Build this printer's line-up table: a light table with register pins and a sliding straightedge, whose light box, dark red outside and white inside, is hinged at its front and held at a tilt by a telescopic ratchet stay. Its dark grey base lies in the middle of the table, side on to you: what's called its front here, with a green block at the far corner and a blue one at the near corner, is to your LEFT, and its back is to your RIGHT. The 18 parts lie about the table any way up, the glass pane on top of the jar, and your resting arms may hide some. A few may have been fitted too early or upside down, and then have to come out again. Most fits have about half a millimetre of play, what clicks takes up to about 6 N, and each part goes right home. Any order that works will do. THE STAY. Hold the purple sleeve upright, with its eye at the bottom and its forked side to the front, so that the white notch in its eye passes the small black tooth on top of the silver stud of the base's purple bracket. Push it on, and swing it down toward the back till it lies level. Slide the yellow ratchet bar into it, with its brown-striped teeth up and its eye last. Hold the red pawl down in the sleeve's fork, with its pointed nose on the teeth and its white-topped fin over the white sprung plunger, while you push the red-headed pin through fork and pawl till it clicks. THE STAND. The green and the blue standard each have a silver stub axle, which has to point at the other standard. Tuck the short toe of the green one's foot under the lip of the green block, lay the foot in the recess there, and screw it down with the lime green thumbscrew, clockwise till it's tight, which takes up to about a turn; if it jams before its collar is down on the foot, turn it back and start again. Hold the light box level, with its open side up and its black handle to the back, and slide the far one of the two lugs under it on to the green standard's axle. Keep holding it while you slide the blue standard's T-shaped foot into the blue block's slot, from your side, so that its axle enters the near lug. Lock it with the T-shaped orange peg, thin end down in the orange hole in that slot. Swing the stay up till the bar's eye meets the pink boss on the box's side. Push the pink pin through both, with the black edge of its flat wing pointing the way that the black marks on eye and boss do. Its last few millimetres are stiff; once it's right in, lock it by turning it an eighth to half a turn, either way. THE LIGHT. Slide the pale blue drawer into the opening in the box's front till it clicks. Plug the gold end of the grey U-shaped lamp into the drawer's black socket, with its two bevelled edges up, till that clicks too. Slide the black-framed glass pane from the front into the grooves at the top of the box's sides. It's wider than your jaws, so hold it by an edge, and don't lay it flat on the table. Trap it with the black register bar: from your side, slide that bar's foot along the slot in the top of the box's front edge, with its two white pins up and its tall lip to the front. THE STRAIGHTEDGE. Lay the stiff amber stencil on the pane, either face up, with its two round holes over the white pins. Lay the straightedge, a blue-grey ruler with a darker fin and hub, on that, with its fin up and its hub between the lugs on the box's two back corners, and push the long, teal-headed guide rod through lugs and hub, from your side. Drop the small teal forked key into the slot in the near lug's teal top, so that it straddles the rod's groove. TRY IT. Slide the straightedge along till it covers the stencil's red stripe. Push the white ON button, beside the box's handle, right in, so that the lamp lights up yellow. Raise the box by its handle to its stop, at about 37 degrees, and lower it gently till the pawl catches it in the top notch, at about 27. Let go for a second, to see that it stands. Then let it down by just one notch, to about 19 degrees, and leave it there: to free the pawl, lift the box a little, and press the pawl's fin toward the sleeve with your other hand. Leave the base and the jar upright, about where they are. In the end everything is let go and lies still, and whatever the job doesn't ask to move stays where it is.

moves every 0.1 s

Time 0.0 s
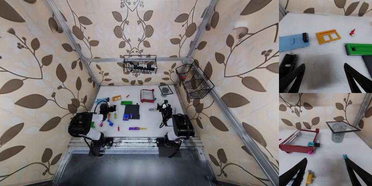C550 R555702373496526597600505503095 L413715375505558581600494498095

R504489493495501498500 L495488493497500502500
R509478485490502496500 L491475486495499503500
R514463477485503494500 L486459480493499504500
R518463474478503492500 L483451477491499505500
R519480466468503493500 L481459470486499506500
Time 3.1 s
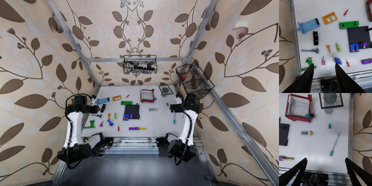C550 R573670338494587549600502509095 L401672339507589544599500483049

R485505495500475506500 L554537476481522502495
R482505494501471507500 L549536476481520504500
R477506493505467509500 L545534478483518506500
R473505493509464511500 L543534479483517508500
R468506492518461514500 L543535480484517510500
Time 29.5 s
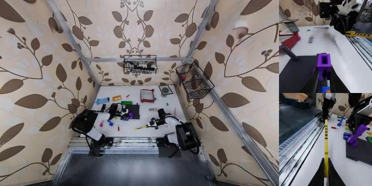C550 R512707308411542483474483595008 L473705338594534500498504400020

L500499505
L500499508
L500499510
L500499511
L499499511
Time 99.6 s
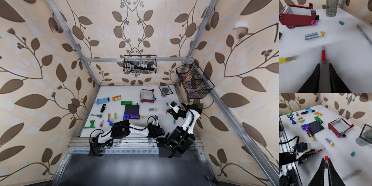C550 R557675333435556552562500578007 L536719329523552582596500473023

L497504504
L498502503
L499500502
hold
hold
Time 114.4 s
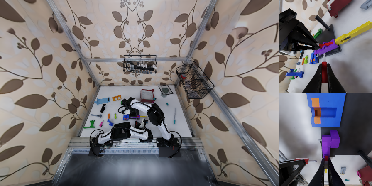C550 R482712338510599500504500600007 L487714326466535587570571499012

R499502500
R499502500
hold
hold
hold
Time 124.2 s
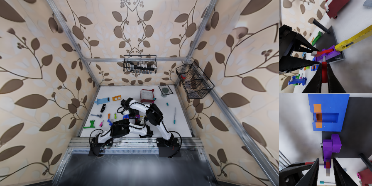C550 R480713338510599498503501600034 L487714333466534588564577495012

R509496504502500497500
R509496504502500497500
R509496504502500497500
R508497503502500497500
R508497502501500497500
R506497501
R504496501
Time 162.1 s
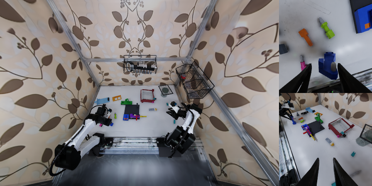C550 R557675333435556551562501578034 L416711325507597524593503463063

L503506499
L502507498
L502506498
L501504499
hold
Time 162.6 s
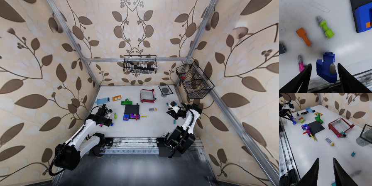C550 R557675333435556551562501578034 L417713325507597523593502463063

hold
hold
hold
L500500499500500500460
L500500499500500500460
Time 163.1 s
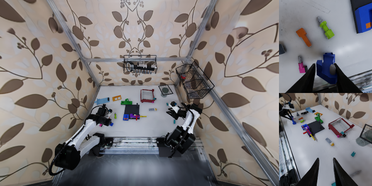C550 R557675333435556551562501578034 L417713325507597524593502464041

L500500499500500500460
L500500499500500500464
L500500499500500500464
L500500499500500500464
L500500500
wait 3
L499487499
L500474499
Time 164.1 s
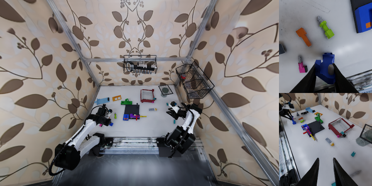C550 R557675333435556551562501578034 L417712325507597523593502464037

L513465498500507500490
L527462499501513500490
L543476493499521500490
L550490490498524501490
L559498490498527501490
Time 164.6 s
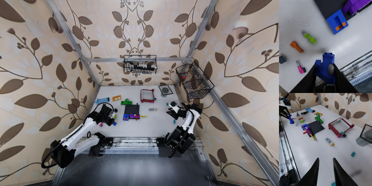C550 R557675333435556551562501578034 L432703322513597520579502439037

L567499493499530500490
L579495498502533497490
L587494501504536495490
L592492501504539494490
L595493499503541493490
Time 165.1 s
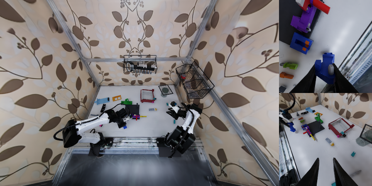C550 R557675333435556551562501578034 L461706317515598509541502409037

L596494497502543493490
L595495494502544493490
L584495493501541493490
L573495492500537494490
L545495495500525496490
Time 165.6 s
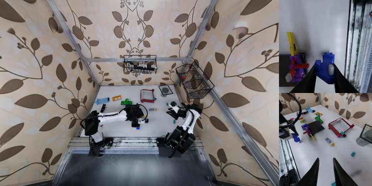C550 R557675333435556551562501578034 L494707315522597501493502400037

L523495496499515497490
L506496496499508499490
L503497497498505499490
L503497498498504499490
L504496498498503499490
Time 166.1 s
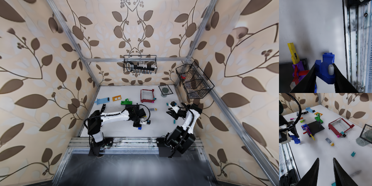C550 R557675333435556551562501578034 L497706314523597499484503401037

L504497499
L503498500
hold
L499502500
hold
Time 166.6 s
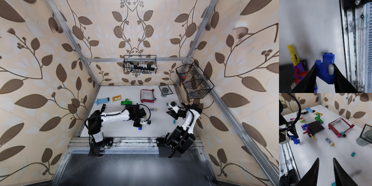C550 R557675333435556551562501578034 L498706314524597497482501402037

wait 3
L500505501
L500510501
L500514501
L499517500501500499490
L498517500
L499515501
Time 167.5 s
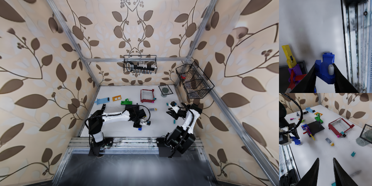C550 R557675333435556551562501578034 L497710313523597497482501402037

L501513502
L501513502
L499513502
L499510501
L499507501
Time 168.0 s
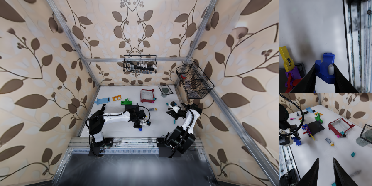C550 R557675333435556551562501578034 L498712314524597497482502402037

L499506502
L498506501
L498506501
L498505501
L498503501
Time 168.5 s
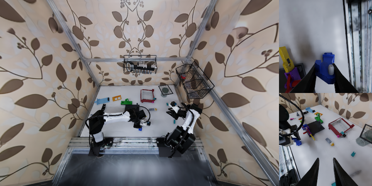C550 R557675333435556551562501578034 L498713314525597497482502402037

L498503501
L499502500501500500516
L499500500500500500516
L499500500500500500515
L500498500
L497487501
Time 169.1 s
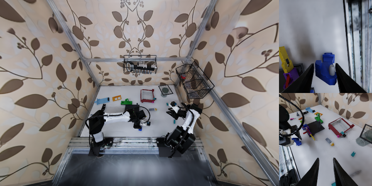C550 R557675333435556551562501578034 L497713314525597497482502402052

L494476501
L481467505502491501500
L470458509504482501500
L456462514508467500500
L444475517510456502500
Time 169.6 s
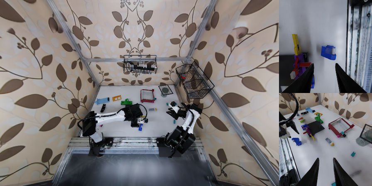C550 R557675333435556551562501578034 L489704316525597506499506400052

L436492519511449503500
L437498523512445501500
L439499525514443497500
L443497528517442493500
L446499529519442490500
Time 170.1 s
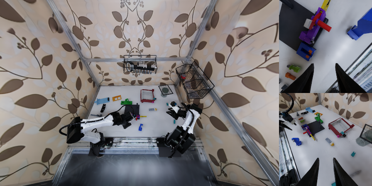C550 R557675333435556551562501578034 L465707321511595530557518420052

L446502530521443488500
L445506530522444485500
L445507530524445484500
L447508531526446481500
L448508531528447480500
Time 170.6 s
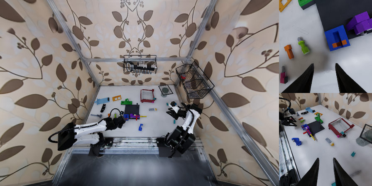C550 R557675333435556551562501578034 L442716328495585552595520476052

L452507529529451480500
L458505528529456480500
L476496523523470484500
L490488519518481489500
L500483515513490492500
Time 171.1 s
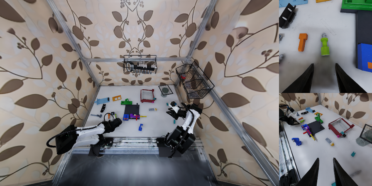C550 R557675333435556551562501578034 L429721333484575564598505518052

L500485511510494495500
L498488508507496498500
L497490506506496499500
L496492504504497500500
L497495503503498500500
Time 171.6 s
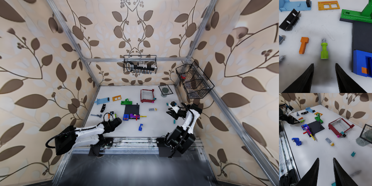C550 R557675333435556551562501578034 L429719335484571568598501522052

L499497502
L499499500
hold
hold
hold
L499506505499500501500
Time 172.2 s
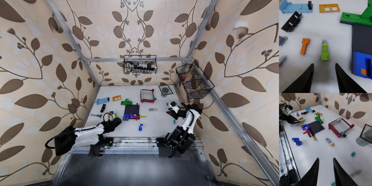C550 R557675333435556551562501578034 L429718336483570569597500523052

L498510510499499500500
L498511510
L501512509
L504512508499503499500
L504512508499504499500
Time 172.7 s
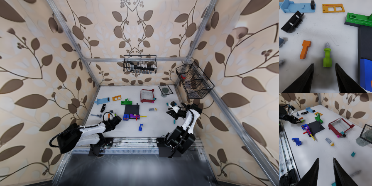C550 R557675333435556551562501578034 L426721340479570569596502527052

L505510505499504499500
L505508504499504498500
L505509505499504499500
L503511505498503499500
L503512505498503499500
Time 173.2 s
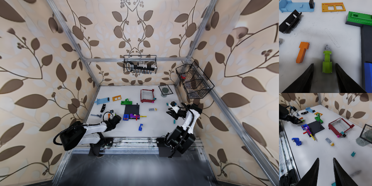C550 R557675333435556551562501578034 L426723342479569569596502527052

L504509503498503499500
L505506501499504498500
L505505500499504498500
L504505499498503499500
L504504499498503499500
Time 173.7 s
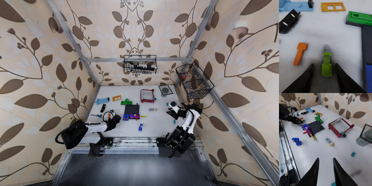C550 R557675333435556551562501578034 L426724343480569569596501527052

L504504498498503499500
L503504498498503499500
L502504498
L500503499
hold
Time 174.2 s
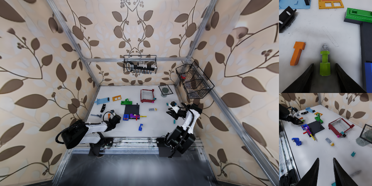C550 R557675333435556551562501578034 L427725343483571569597500524052

hold
hold
hold
L499500499500499501460
L499500499500499500460
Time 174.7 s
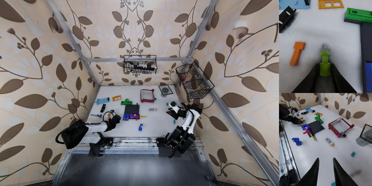C550 R557675333435556551562501578034 L427725343483571569597500524027

L500500499500499500467
L500500500500499500480
L500500500500499500480
L499500500500499501480
hold
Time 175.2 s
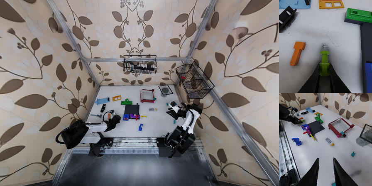C550 R557675333435556551562501578034 L427725343483571569597500524022

hold
hold
hold
hold
R488501504500495496500 L500487499
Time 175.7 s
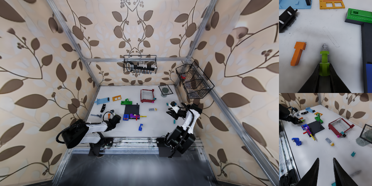C550 R557675333435556551562500579034 L427725343482571568597501525022

R477502508500491492500 L500474499
R468503512500488488500 L502455503498500497490
R469504514500490485500 L504442508497498494490
R471506518500492484500 L504438511491496491490
R473506521501493483500 L501442510485495490490
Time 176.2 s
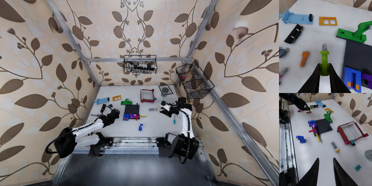C550 R541676335432565534541494591034 L429703348485572568596493528022

R472505525504494483500 L501449508481494488490
R471503528507494482500 L503454506479495487490
R467502532510494482500 L505460504478494486490
R464503535511494482500 L506461504479494485490
R457504539515494482500 L508463504480493483490
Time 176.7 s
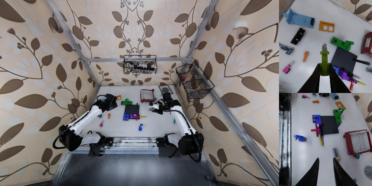C550 R524680339441578523518485597034 L430681357491586551590485541022

R452504542518493482500 L508464504481492482490
R445506546523493483500 L509468505481491481490
R440506549527493485500 L509470506480490481490
R436508552530494489500 L510476507480488480490
R434508554532494493500 L511480508479487479490
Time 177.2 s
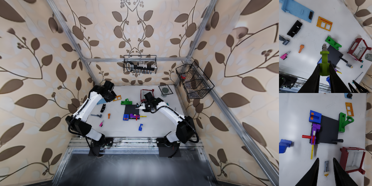C550 R500690348454584527491465593034 L433666365504594533578476558022

R431507555533495499500 L513488510477484475490
R428505555535494503500 L515494513476482472490
R426503554535494508500 L517511518473478468490
R424501553535493511500 L520525522471475464490
R431497549531495514500 L522543525469472463490
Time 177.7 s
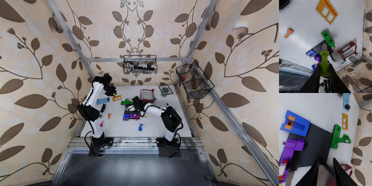C550 R474705360451576543478442578034 L436671376529595508549477584021

R437491545529496515500 L524552528469471462490
R456479536523498514500 L525557531473471463490
R471471528518500512500 L525560534476472463490
R483469521514501510500 L522552531484477470490
R488474518511502508500 L519542528491482475490
